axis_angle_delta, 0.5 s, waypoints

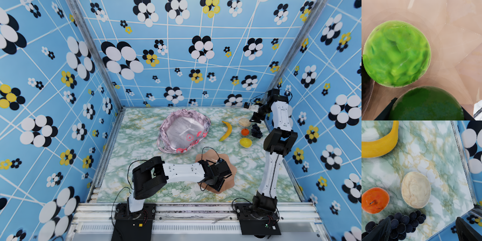R 547 -414 129, 39 20 -90, 88 -38 30, 82. L 135 -104 56, 15 -32 -93, -59 -79 17, 65. Camera -123 72 888, 64 0 -77, 0 -100 -1

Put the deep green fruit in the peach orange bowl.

right position: 0.0 0.0 0.0; rotation: 0.70 0.71 -0.02 0.2; gripper: 8.3
left position: -0.3 0.7 -0.9; rotation: 0.94 0.32 -0.13 1.6; gripper: 2.3
